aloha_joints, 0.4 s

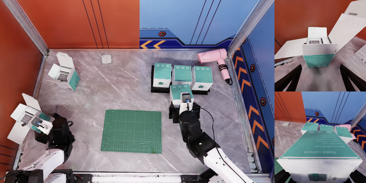R joints 30 61 32 1 27 8, 326 -204 176, 91 0 -41, 4 -100 9, 81. L joints 2 73 11 30 -54 -30, 253 446 90, 48 82 -31, 87 -49 6, 93. Camera 6 -14 950, 44 1 -90, 1 -100 -1
[0.028, 1.270, 0.195, 0.524, -0.943, -0.519, 1.00, 0.522, 1.065, 0.554, 0.026, 0.471, 0.137, 0.87]

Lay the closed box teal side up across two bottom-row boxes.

[0.028, 1.270, 0.195, 0.524, -0.943, -0.519, 1.00, 0.330, 1.091, 0.376, 0.637, 0.322, 0.005, 0.80]
